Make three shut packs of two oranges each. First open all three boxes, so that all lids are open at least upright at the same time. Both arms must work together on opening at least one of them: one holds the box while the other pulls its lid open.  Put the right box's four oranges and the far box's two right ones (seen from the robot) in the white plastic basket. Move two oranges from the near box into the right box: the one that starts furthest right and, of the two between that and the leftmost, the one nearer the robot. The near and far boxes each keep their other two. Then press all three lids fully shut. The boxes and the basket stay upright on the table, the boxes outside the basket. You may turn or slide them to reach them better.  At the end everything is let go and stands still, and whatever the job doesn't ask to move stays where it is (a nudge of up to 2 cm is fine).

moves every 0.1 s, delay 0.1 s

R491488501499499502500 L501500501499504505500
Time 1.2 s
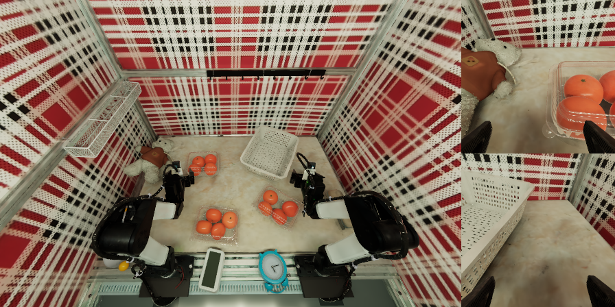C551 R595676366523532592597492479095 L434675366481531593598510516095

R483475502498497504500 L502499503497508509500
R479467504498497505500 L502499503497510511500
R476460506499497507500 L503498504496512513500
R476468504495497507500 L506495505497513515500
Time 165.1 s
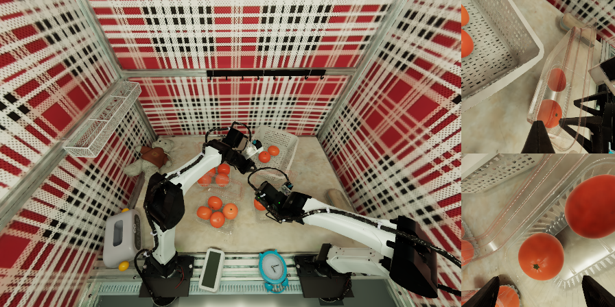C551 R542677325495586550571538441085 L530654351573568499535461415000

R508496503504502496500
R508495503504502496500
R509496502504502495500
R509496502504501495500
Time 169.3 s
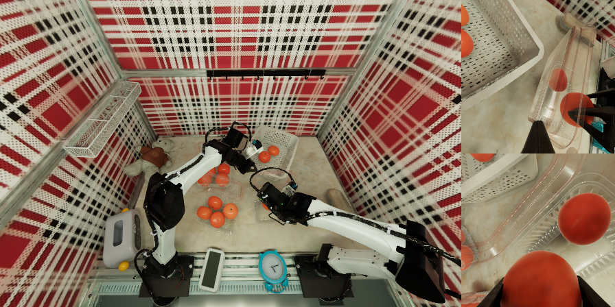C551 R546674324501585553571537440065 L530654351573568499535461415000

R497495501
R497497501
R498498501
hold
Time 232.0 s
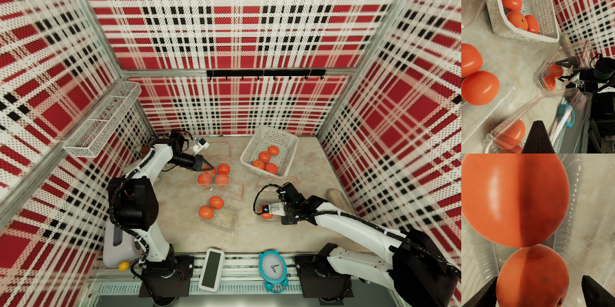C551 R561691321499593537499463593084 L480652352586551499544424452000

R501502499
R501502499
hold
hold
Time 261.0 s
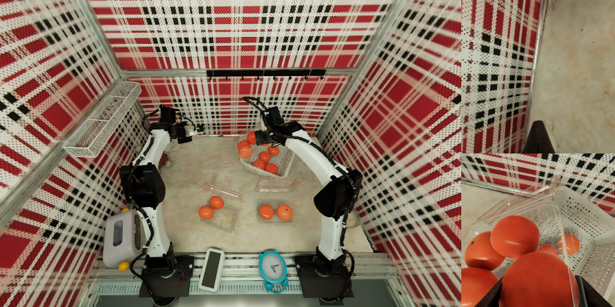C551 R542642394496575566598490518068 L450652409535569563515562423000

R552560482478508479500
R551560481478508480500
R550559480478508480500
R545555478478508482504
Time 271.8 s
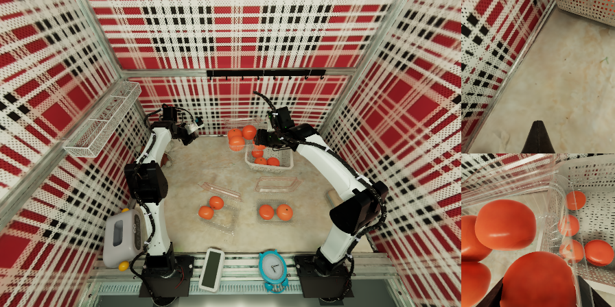C551 R535634381473574562595531505066 L456655407549571551551524417000

L506499498483489478500
L505498499484489478500
L505498500484489478500
L505499499483490478500
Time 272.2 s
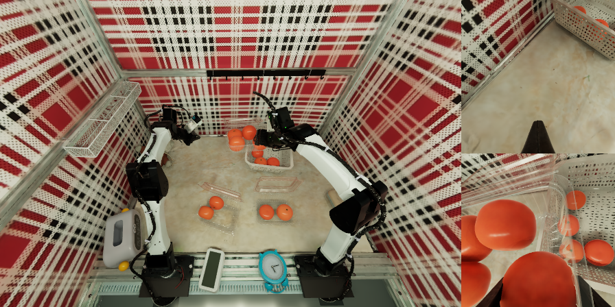C551 R535634381473574562595531505066 L458656406559567545564497423000

L505499500483490478500
L505499500483490478500
L505498500483491478500
L505496501483491478500
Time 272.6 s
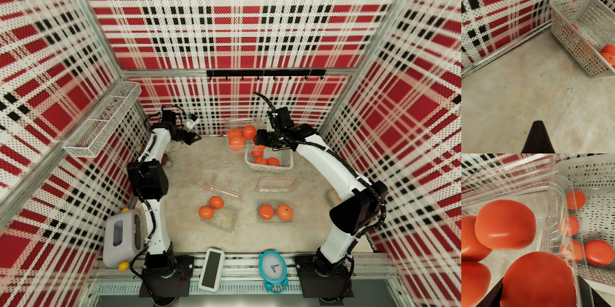C551 R535634381473574562595531505066 L460656405567561541568471433000

L505498502484492478500
L504497503484492478500
L504496504485492478500
R489500495 L503498504484492478500
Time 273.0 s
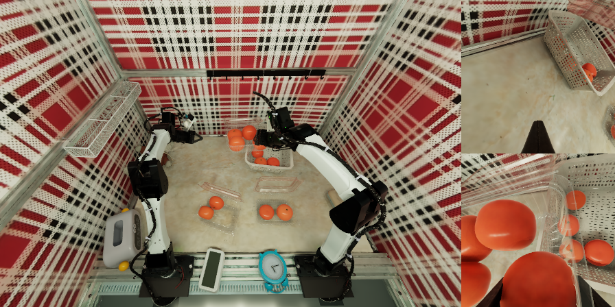C551 R535634381473574562595531505066 L461656405576553538565446446000

R478501490 L503501503482493478500
R468501486500498500500 L503502503482494478500
R465501485 L503502503482494478500
R468499486501500500500 L503502503482494478500
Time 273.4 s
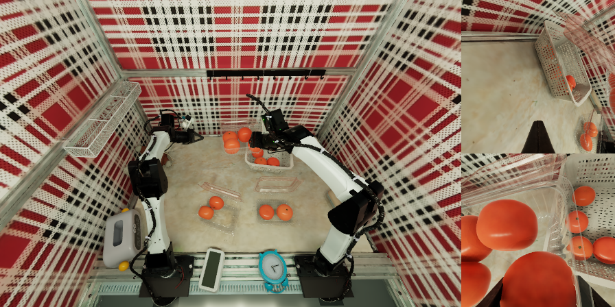C551 R527635377471575560595531508066 L463656406582545536556428460000

R471497488 L503501504482494479500
R471494489503502500500 L502500504482494479500
R470491489504502501500 L502498505482495480500
R481489495504503501500 L500498504488496485500
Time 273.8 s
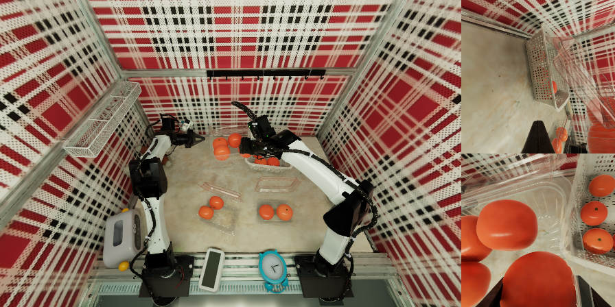C551 R516638372470576558595529511066 L464658406588534533542412480000

R483488496504503501500 L499495505490497487500
R484487498504503502500 L499497504490497488500
R484488497504503501500 L499496503490497488500
R487489496503502501500 L499497503494497491500
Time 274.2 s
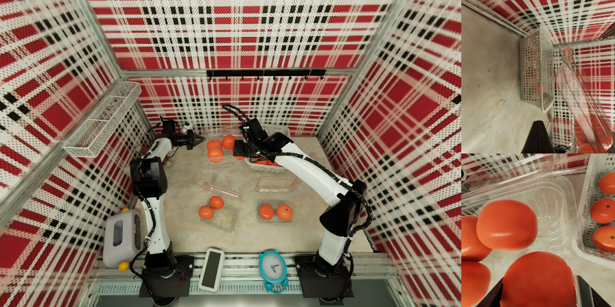C551 R510638369470575559595529512066 L465659406591527533530405494000

R489489497503502501500 L498496503495498493500
R492489499503503501500 L498491503497498494500
R492489499503503501500 L498489503498498495500
R491490498503503501500 L498492502498498495500
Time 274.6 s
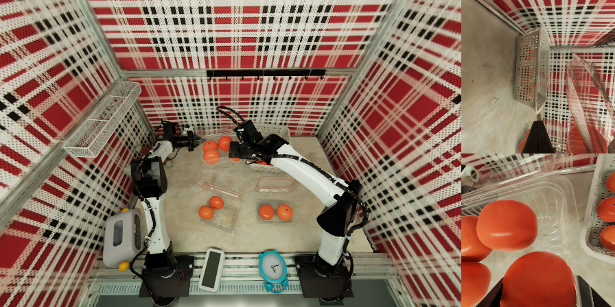C551 R506638368469575559595529513066 L465660406592523533523403503000

R492490498503502501500 L498492502498498495500
R492490498503502501500 L498490502499498495500
R492489499503502501500 L498488502499499496500
R494489500503503501500 L498487502501499497500
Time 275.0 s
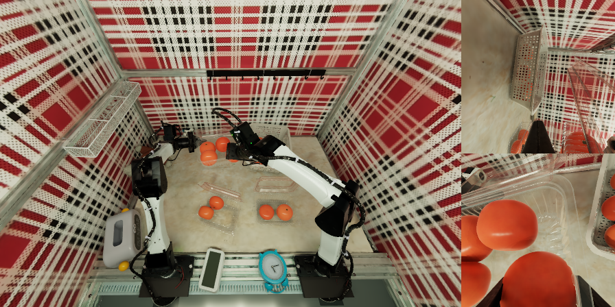C551 R503638366469574559595529513066 L466662406592520533517402511000

R497489501503503501500 L498486502503499498500
R500490501502503501500 L497488502504499499500
R501489502502503501500 L497488501504500500500
R501489502502502501500 L497487501504500500500
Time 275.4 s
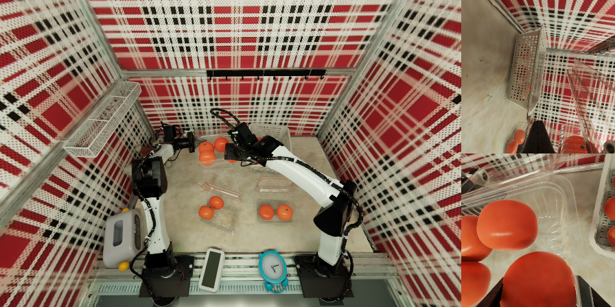C551 R502638366469574559595529513066 L466661406592519533515402513000

R501489502503502501500 L497488501504500500500
R501492501502502501500 L498488501504500501500
R501494501 L499489501504500501500
R500495500 L500490501503500501500
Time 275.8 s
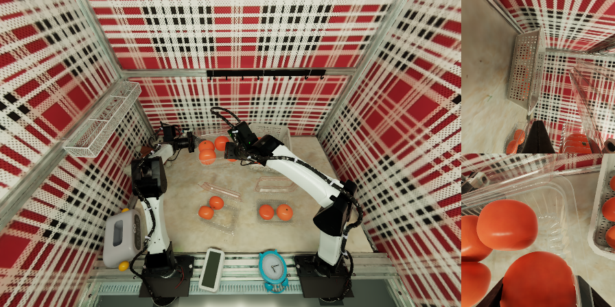C551 R502637366470574561595530512066 L465661407592518534515402512000

R499496500 L500490501
L500492501
L500496500
hold
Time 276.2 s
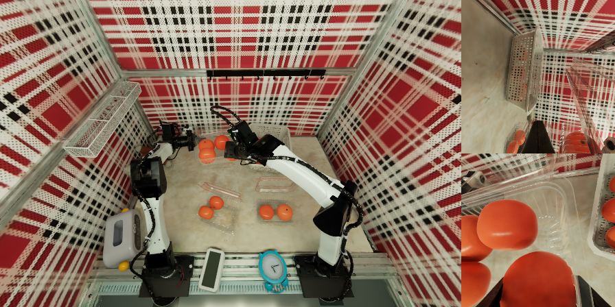C551 R502636366470573561595530511066 L465658407592518534516402508000

L500504499
L500504500
L500504500
L500503500
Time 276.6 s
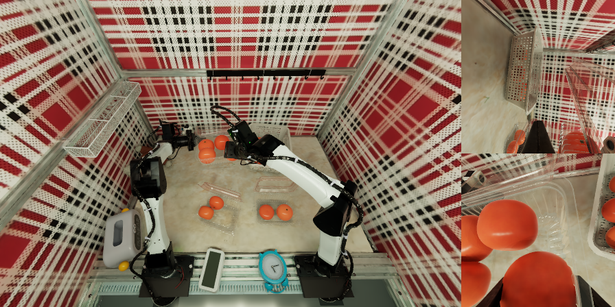C551 R502635366469573561595530511066 L465658407592518534516402509000

L500503500
L500503500
L500503500
L500503500
L500503500
L500503500
L500503500
L500502500
L500503500
R500509500 L500502500
R500519501498500499500 L500502500
R500528501497499499500 L500503500
R500532501497499500500 L500502500
R499534502495499500500 L500502500
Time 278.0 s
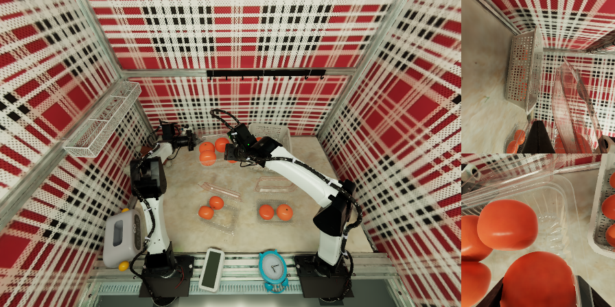C551 R502641366471575560595529511066 L465658407592518534516402509000

R498533502493499501500
R497533503491500501500
R499542503489500500500
R501550501486500498500
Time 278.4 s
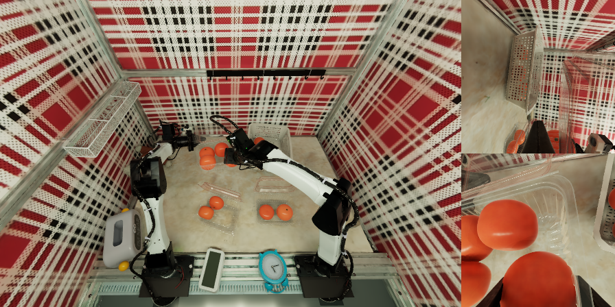C551 R501648366470578555595529510066 L465658407592518534516402509000

R502552499485500498500
R502554497484500498500
R503555495484500497500
R504555495485500497500
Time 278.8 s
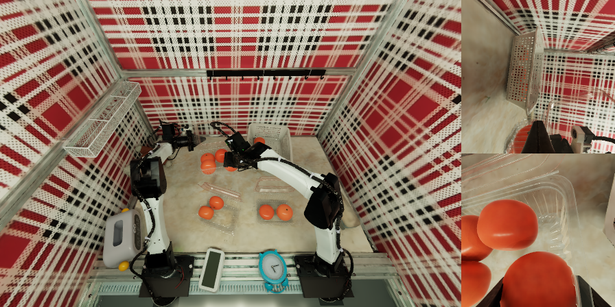C551 R500660367471584547596529507066 L465658407592518534516402510000

R505554494487500498500
R506552495490500498500
R505548496494500499500
R503536499496500500500
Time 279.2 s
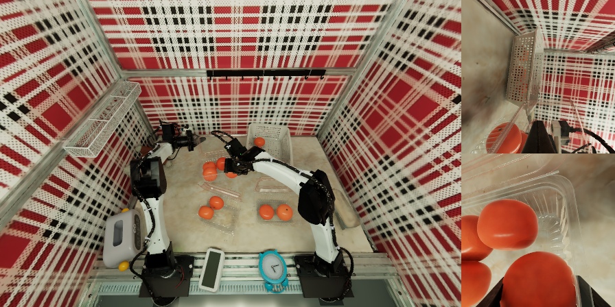C551 R501674366474589538596526504066 L465658407592518534516402509000

R502528500
R501523502
R502524501
R504527500
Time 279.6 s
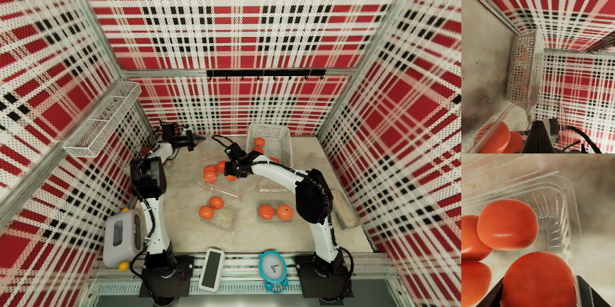C551 R501679366473589537596527504066 L465658407592518534516402509000

R505525499
R505524499
R505522499
R505523499
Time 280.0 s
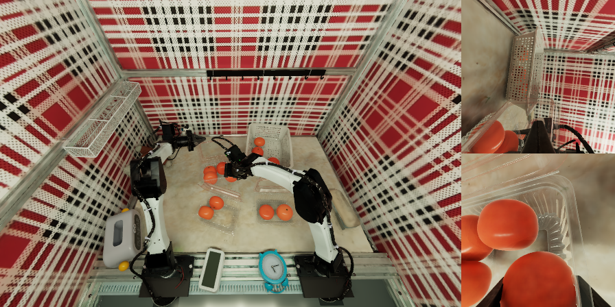C551 R500683366473589537596527505066 L465658407592518534516402509000

R506524498
R506525498497501499500
R507527497497501499500
R508526496496501498500
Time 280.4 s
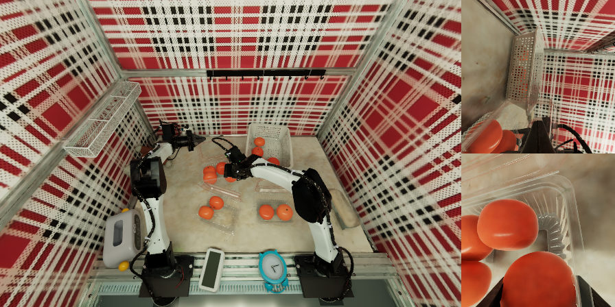C551 R500684367472588538596529505066 L465658407592518534516402509000

R509525495495501498500
R510523494495501497500
R510523494495501497500
R510523494495501497500
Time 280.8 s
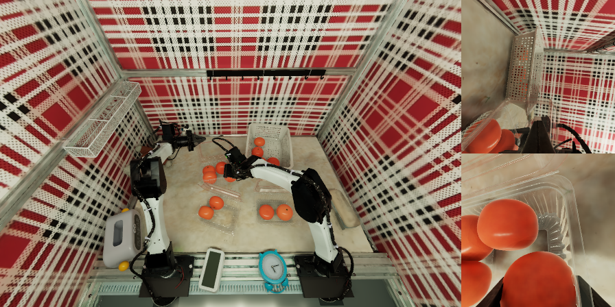C551 R499685367471587540595530505066 L465658407592518534516402509000

R511523493494501497500
R511522493494500496500
R511521492494500496500
R510517493494500496500
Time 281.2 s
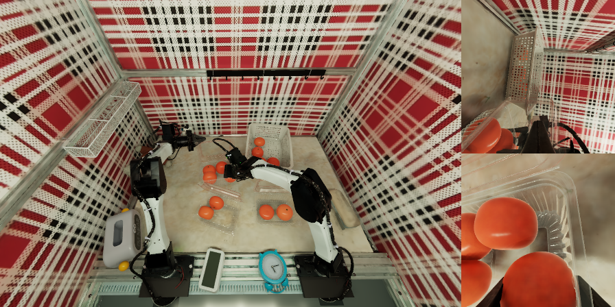C551 R499687367470587539595531505066 L465658407592518534516402509000

R509514493495500496500
R509514492495500495500
R508514492495500495500
R508513493495500496514
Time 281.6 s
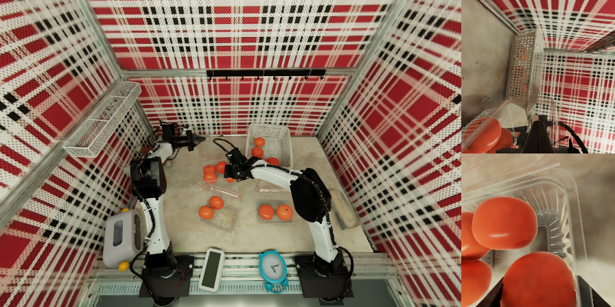C551 R499687368469587539595531505066 L465658407592518534516402509000

R508512493496500496500
R506509494497500497496
R496490502503500501490
R491480508506500504495
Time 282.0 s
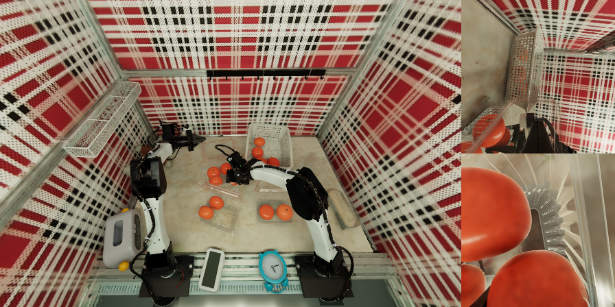C551 R504696364477592531597524502073 L465658407592518534516402509000

R490480509506500504500
R491480509506500504500
R491480509506500504500
R492481510506500504500
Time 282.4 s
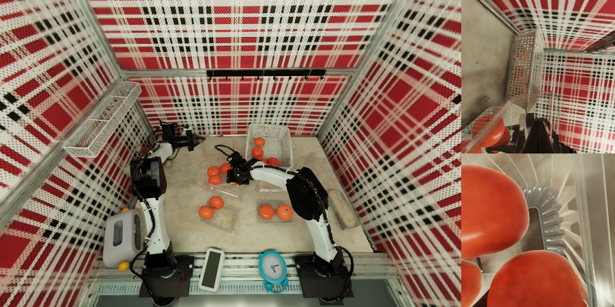C551 R504696364477592531597524501071 L465658407592518534516402509000

R492481509506500504500
R492483508505500504516
R493485506504500504516
R495490504503500503509
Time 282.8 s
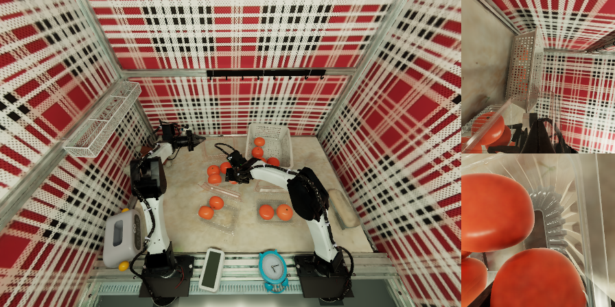C551 R503691366475590535596526502086 L465658407592518534516402509000

R498498500
R500505497
R501507496
R502507496
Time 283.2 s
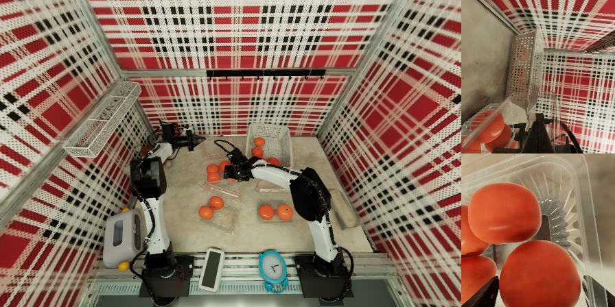C551 R502689367473589537596528503086 L465658407592518534516402509000

R502507496
R504500497
R506493497
R509483497
R511473498
R513459500
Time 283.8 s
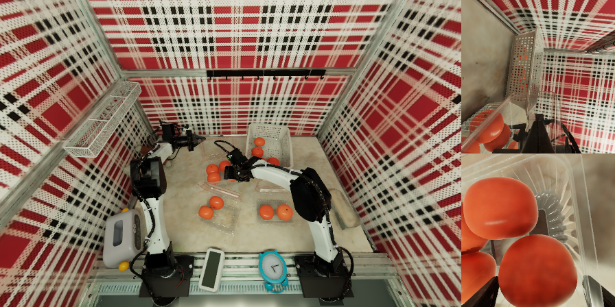C551 R503688365474590535596527502086 L465658407592518534516402509000

R514449501
R513461501
R511478500
R509497497497498497500
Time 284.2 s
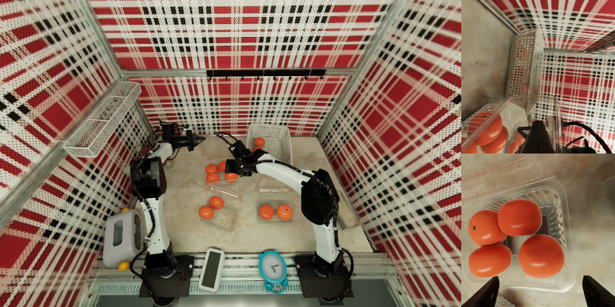C551 R504673367472587539595530502086 L465658407592518534516402509000

R508506496496498497500
R506505497496498497500
R505504499497498498500
R504503500498498499500
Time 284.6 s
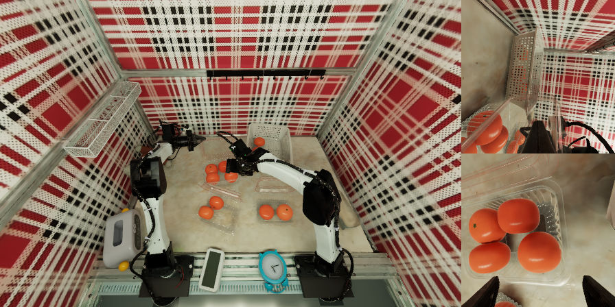C551 R505674366473589537596528502086 L465658407592518534516402509000

R502504500
R501505500
R500504499
R500504499
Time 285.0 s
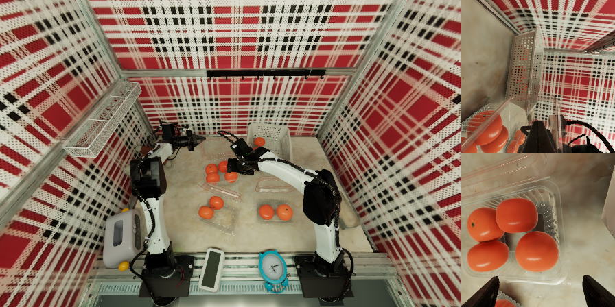C551 R506674366473589536596528503086 L465658407592518534516402509000

R500504500
R500504500
R500504500
R500504500
R500504500
R500504500
R500503500
R500502500
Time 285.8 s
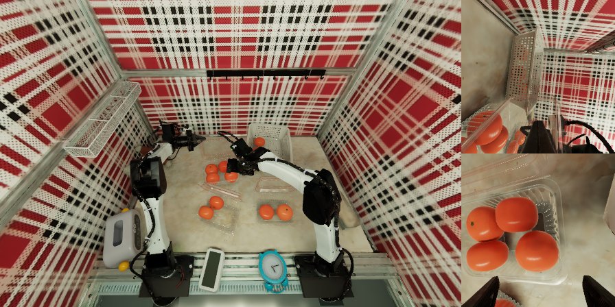C551 R506674366473589536596528504086 L465658407592518534516402509000

hold
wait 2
R494503502502499494500
R488506504503497488500
R484507507505495482500
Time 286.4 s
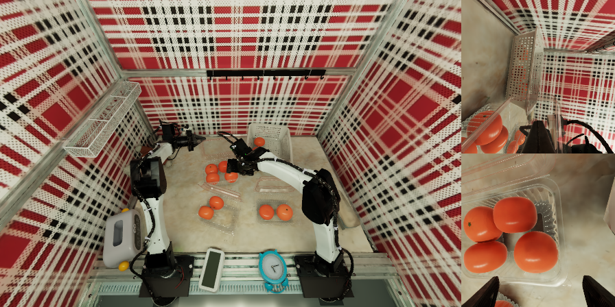C551 R506676367475590536597526503086 L465658407592518534516402509000

R481505503506493479500
R485503501507493477500
R489502502507494476500
R499501501505496481500
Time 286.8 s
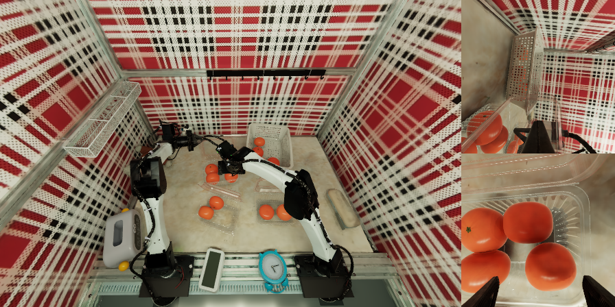C551 R496679369487591540599510511086 L465658407592518534516402509000

R508504499502498486500
R514507497499499490500
R510507499499500494500
R507509499498500496500
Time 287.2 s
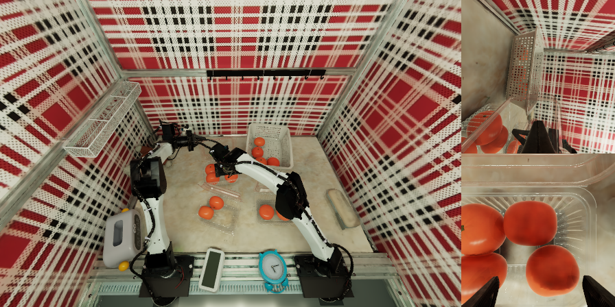C551 R495681369495591541599499515086 L465658407592518534516402509000

R506511499498500496500
R506512499498500496500
R506512499497500496500
R505512499497500497500
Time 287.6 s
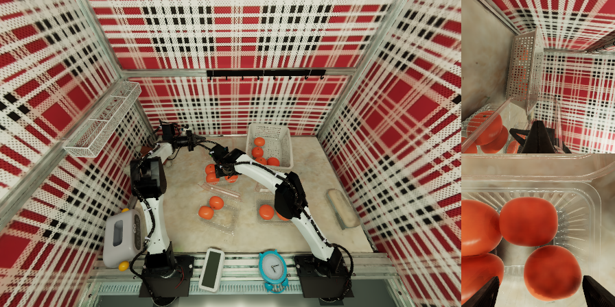C551 R496684369497592540599497515086 L465658407592518534516402509000

R505509500498500497500
R504504500
R503501500
R503500500
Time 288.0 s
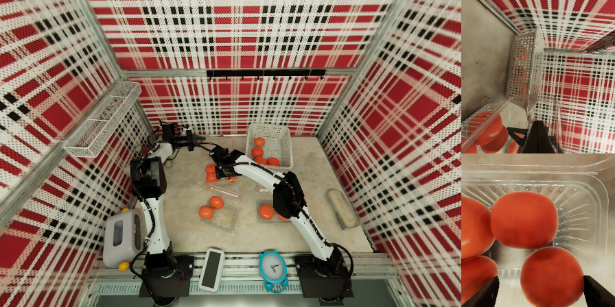C551 R496686369498592539599496515086 L465658407592518534516402509000

R503500500
R503500499
R503500499
R503500500
R502500500
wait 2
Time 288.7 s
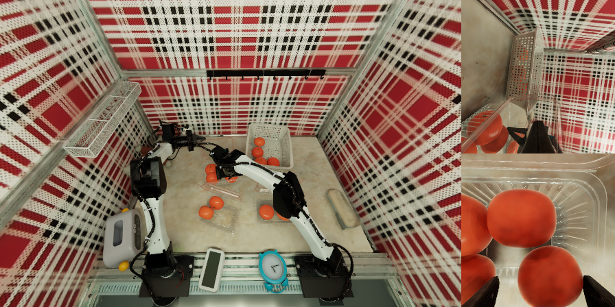C551 R497686368499593538599495515086 L465658407592518534516402509000

hold
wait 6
R498499500500500500494
R496500500500500500494
R494500499500500500495
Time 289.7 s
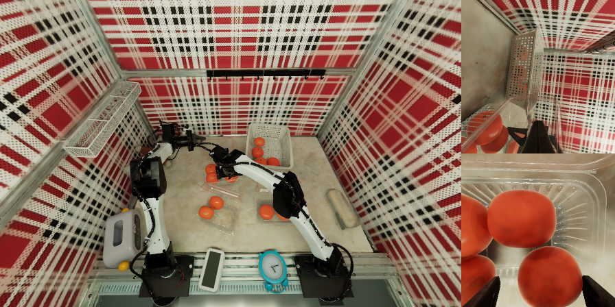C551 R497686369499592538599495515082 L465658407592518534516402509000

R493501498
R496501497
R497501496
R499505495
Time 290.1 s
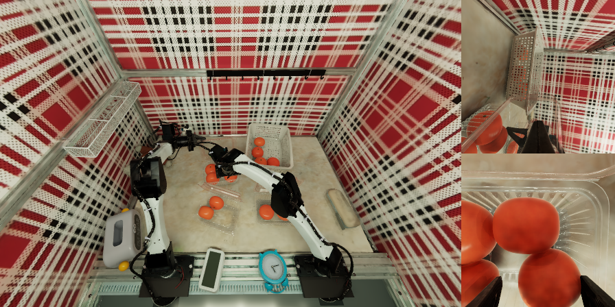C551 R496686370499592539599495515080 L465658407592518534516402509000

R499508496
R499513496
R499517496
R499518496
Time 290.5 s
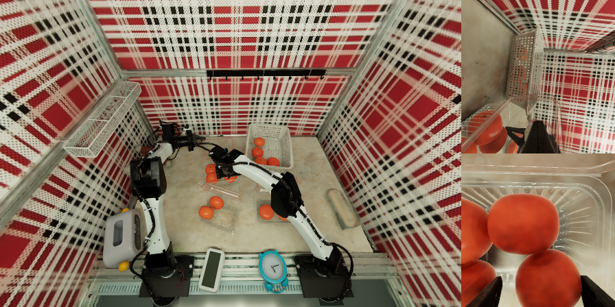C551 R496688370500593538599494515080 L465658407592518534516402509000

R497516498
R496510498501500502494
R495504499501500503494
R496501499501500502487
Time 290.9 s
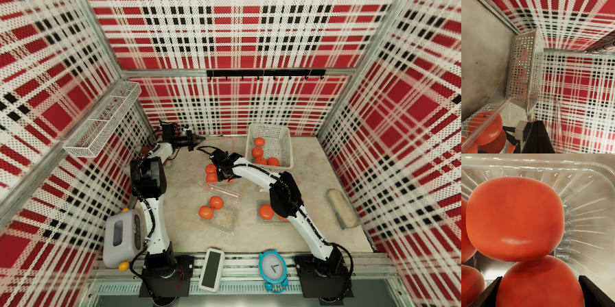C551 R497693369501593537599493515076 L465658407592518534516402509000

R497500498500500502487
R497499497500500502487
R497499497500500502487
R497499497500500502494
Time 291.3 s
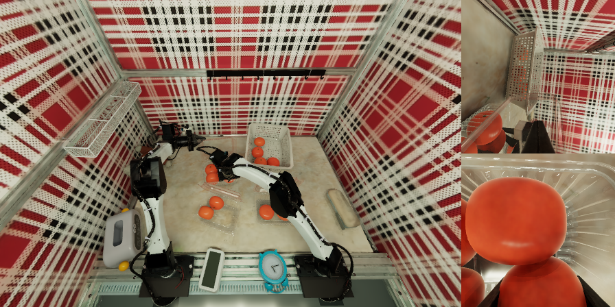C551 R497694369500593538599494515065 L465658407592518534516402509000

R498497497500500502494
R498488497500500501494
R497479497499500501504
R497464497503500503500
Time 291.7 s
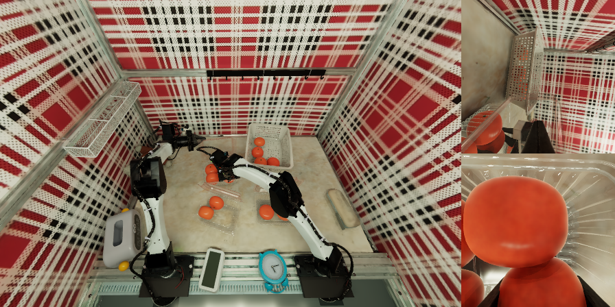C551 R497694369500592538599494515065 L465658407592518534516402509000

R497451498508499506500
R500438498514499507500
R500423501520498509500
R496434507518499509500
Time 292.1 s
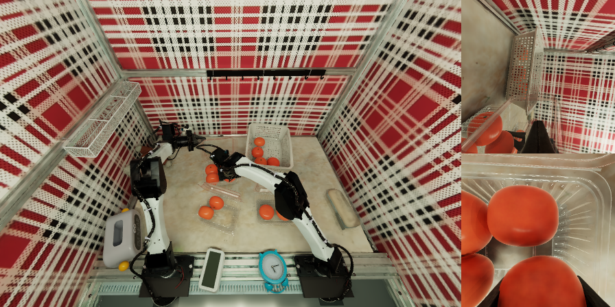C551 R497685367497591542599496515065 L465658407592518534516402509000

R495454509514499506500
R496478509508500503500
R500493506504500499500
R501495504503500499500
